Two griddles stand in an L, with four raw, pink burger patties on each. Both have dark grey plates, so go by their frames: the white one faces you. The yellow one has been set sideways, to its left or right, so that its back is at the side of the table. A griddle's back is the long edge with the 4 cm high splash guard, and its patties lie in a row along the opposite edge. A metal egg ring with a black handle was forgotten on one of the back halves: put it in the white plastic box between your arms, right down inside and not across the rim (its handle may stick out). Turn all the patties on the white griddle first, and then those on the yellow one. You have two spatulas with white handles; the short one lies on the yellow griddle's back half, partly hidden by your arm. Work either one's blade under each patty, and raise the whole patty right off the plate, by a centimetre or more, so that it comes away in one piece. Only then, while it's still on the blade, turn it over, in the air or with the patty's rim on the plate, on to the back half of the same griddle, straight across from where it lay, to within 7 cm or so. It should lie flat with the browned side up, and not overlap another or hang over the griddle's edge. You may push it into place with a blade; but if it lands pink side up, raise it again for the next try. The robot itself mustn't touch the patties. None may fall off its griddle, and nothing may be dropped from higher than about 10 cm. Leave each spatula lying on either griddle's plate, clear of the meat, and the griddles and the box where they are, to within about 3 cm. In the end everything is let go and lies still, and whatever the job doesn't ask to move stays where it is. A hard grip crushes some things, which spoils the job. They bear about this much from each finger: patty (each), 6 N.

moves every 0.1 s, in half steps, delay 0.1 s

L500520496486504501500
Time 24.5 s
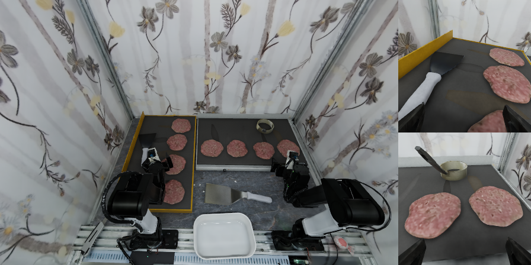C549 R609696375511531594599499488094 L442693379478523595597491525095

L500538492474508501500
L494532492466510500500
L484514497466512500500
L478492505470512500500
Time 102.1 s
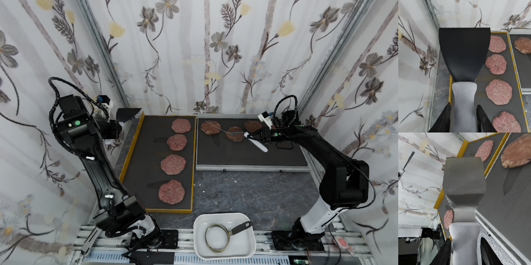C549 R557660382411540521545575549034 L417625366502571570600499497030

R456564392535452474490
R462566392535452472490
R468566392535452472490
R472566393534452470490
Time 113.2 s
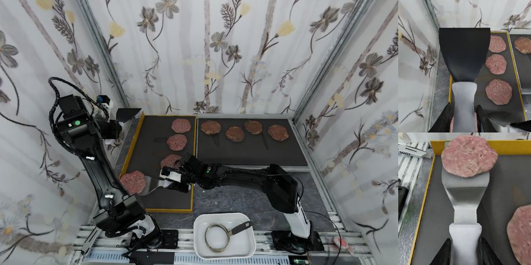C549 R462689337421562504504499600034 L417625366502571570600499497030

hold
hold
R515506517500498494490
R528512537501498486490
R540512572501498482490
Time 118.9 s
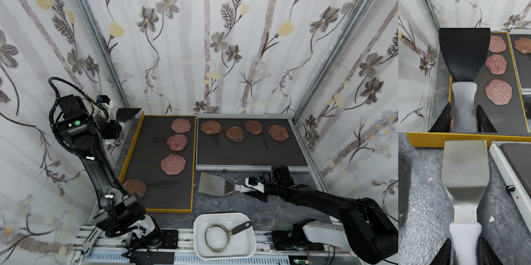C549 R554706337421557522519489597034 L417625366502571570600499497030

R498530462489494523490
R504540454483496515490
R509548447474498509490
R513556435464500502490
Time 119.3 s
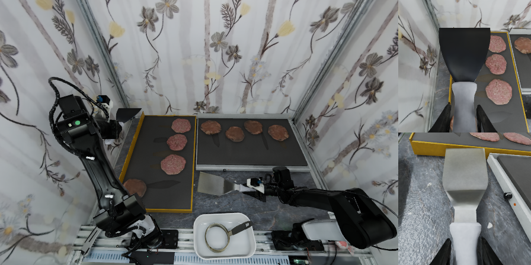C549 R553706338416548523518485597034 L417625366502571570600499497030

R518564425454500496490
R520544419450502493490
R521524415445502491490
R522512419447502491490
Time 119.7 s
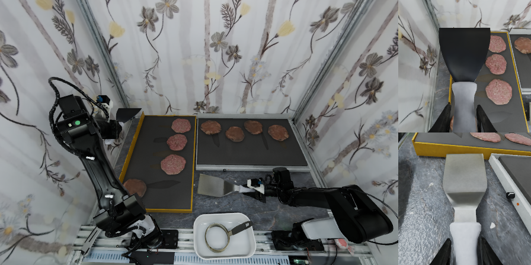C549 R554707335415549520517490598034 L417625366502571570600499497030

R519500435456504492490
R516478457459512488490
R514460469459518484490
R492432504465532476490
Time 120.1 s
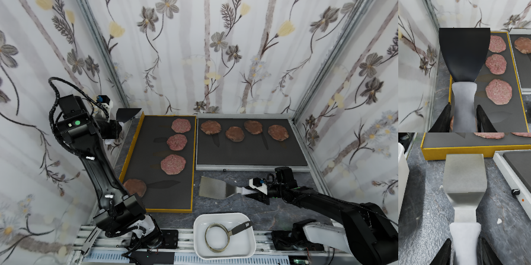C549 R555698334417552520521495598034 L417625366502571570600499497030

R474422529466542470490
R450438535466544466490
R444456539468546464490
R447494529468540466490
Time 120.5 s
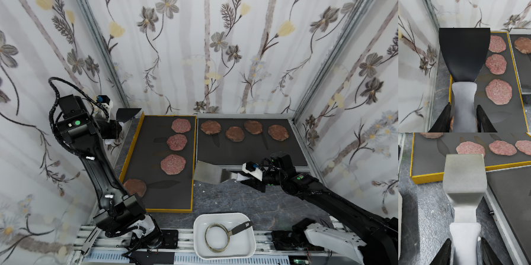C549 R542677342425559529531493595034 L417625366502571570600499497030

R455516518472536467490
R472528505477526473490
R480528499481516479490
R498526496485512485490
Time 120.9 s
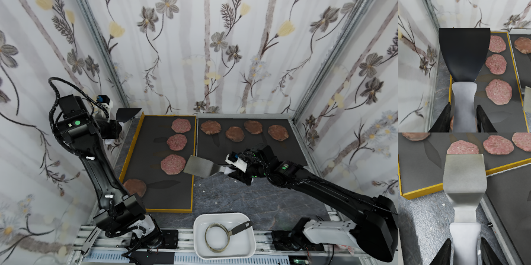C549 R532675345434568531538496592034 L417625366502571570600499497030

R510526493487510489490
R515526489487508489490
R517526489487506491490
R515524489489506491490
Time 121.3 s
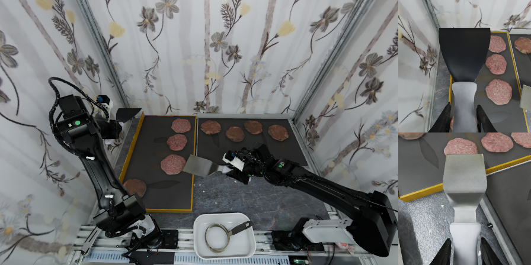C549 R531675346435570531540496591034 L417625366502571570600499497030

R513524487490506493490
R513522489490504493490
R510518491494502494490
R506514492496502496490
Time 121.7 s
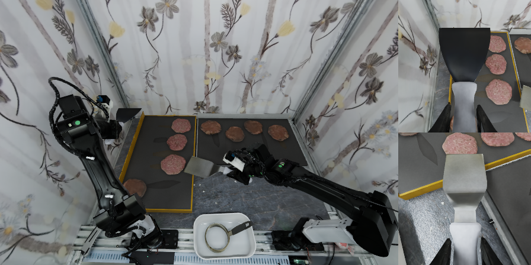C549 R532677345438572530542498591034 L417625366502571570600499497030

R504510496
R502508496
R502508498
R502508498
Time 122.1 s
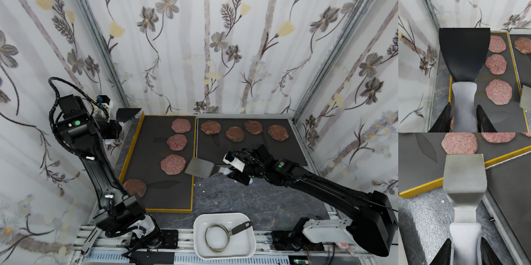C549 R533678345439573530543499590034 L417625366502571570600499497030

R502506498
hold
hold
hold
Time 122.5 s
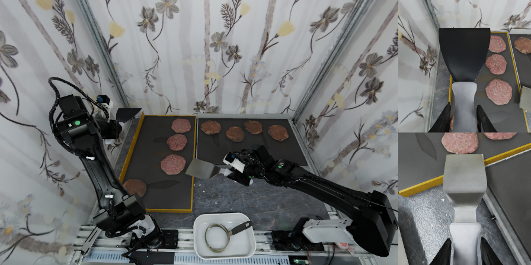C549 R533679345439574529543499590034 L417625366502571570600499497030

hold
R502504504
R504510506500504500490
R501512510502504502490
R495510512504502504490
R489514517506502506490
R487520517506502506490
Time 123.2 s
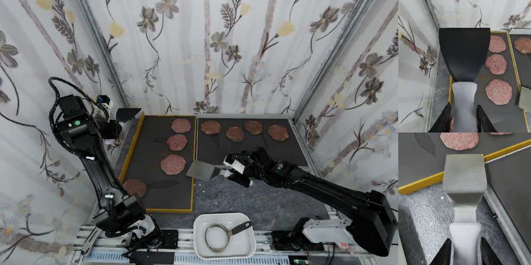C549 R533682345440574530543499590034 L417625366502571570600499497030

R487526515
R487524513502502504490
R481516515502502502490
R479512513500502498490
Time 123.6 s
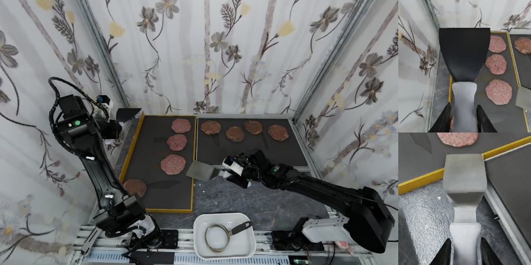C549 R532686346439573530544499590034 L417625366502571570600499497030

R477512513
R477510515498502494490
R475510517498502494490
R475510517496502492490
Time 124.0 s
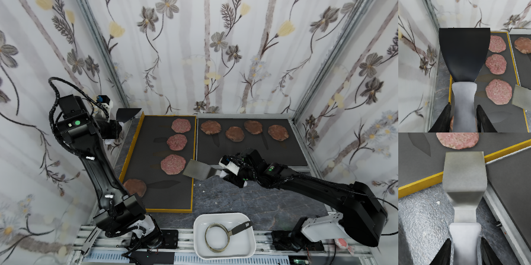C549 R529688347439573530544499590034 L417625366502571570600499497030

R473510517496502492490
R469512518496502492490
R463510520498504494490
R459508522498504496490
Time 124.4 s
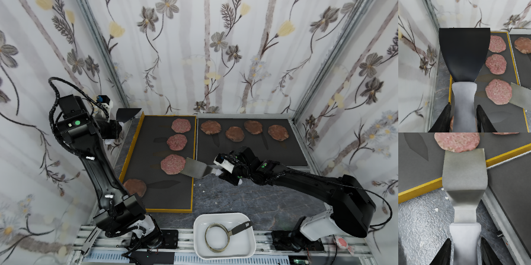C549 R523689350440575530544499590034 L417625366502571570600499497030

R444504531
R432498540
R410498541500506500490
R398496538
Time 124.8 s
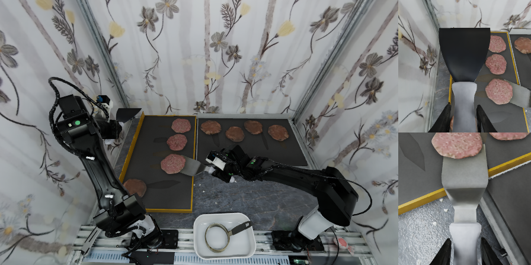C549 R514690354441576529544499590034 L417625366502571570600499497030

R389496524
R385496514
R386494506
R384496502
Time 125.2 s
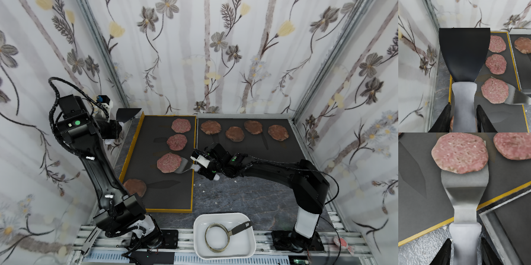C549 R494692357442576529544499590034 L417625366502571570600499497030

R386496504500502502490
R386496508
R397496520
R403496527500502500490
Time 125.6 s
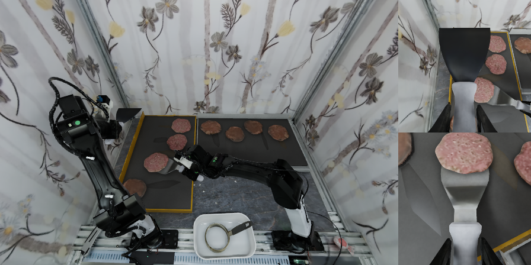C549 R477693357441576529543499590034 L417625366502571570600499497030

R422494532
R436492533502502502490
R449488529504502506490
R453482527507502510490
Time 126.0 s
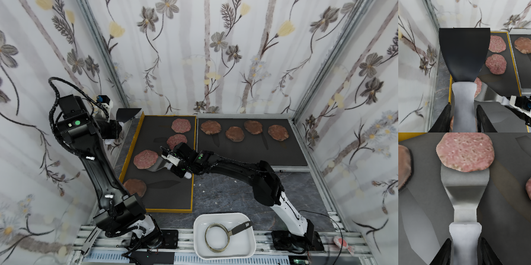C549 R464694361441575529543500590034 L417625366502571570600499497030

R463466522511500519490
R469452518516500529490
R481448513522500543490
R488440509529500553490
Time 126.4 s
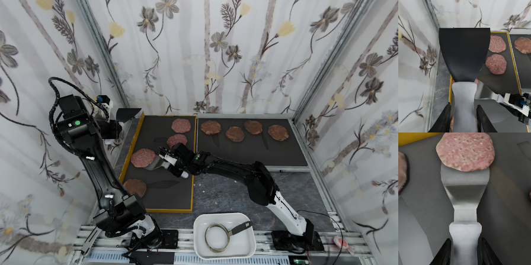C549 R460698363437571531543499590034 L417625366502571570600499497030

R498448504527500553490
R502464502525500549490
R506494500516500535490
R512524497509500524490
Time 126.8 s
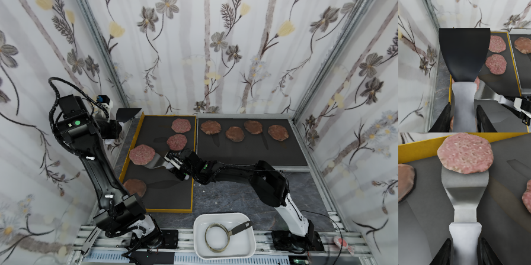C549 R462696362424552538544498590034 L417625366502571570600499497030

R516540493500500506490
R521554489494500494490
R525544489489500485490
R527530489487500481490
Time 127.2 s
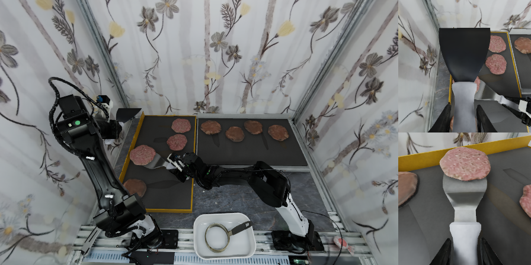C549 R462697362421546540544498590034 L417625366502571570600499497030

R525502489487500483490
R521474489489500485490
R514448493494500494490
R504432500500498500490
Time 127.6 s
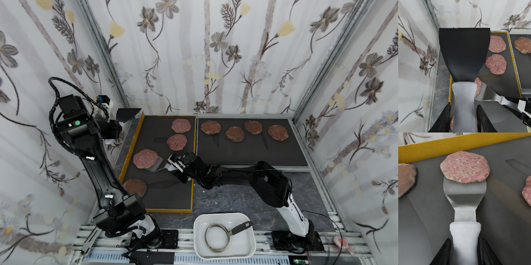C549 R465698361424553538544499590034 L417625366502571570600499497030

R500436502
R496438504502498506490
R494440504504498508490
R494440504504498508490
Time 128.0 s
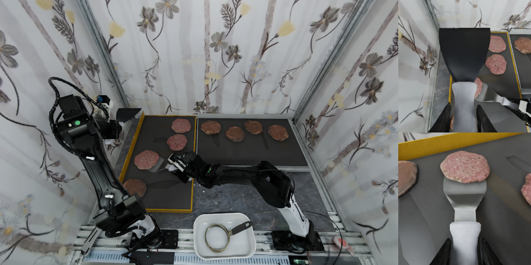C549 R466697360425554537544499590034 L417625366502571570600499497030

R494440504504498508490
R494442504504498508490
R492444504505498510490
R490450505505498510490
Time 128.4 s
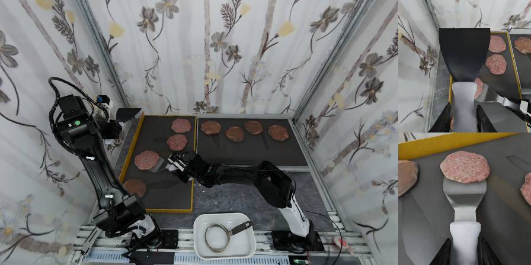C549 R466696359426556536544500590034 L417625366502571570600499497030

R488454509507500512490
R489458511507500512490
R491466511507502510490
R490476509505502510490
